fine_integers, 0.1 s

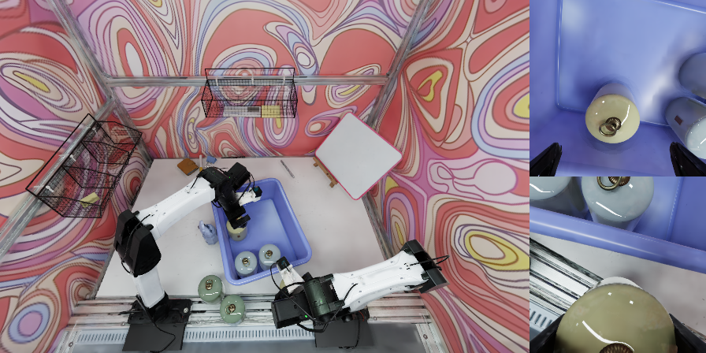R 38 -141 120, 40 17 -90, 50 -87 6, 80. L 288 43 164, 9 -16 -98, -89 -46 -1, 93. Camera -125 -54 881, 64 -1 -77, -2 -100 -1
3760,-14080,11995,-29012,-7950,-6858,8018,28817,4335,16417,25993,-15861,2487,9302

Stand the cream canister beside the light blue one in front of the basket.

3872,-13433,12770,-28500,-7810,-7086,5572,28602,5580,14367,26261,-16084,1433,9357
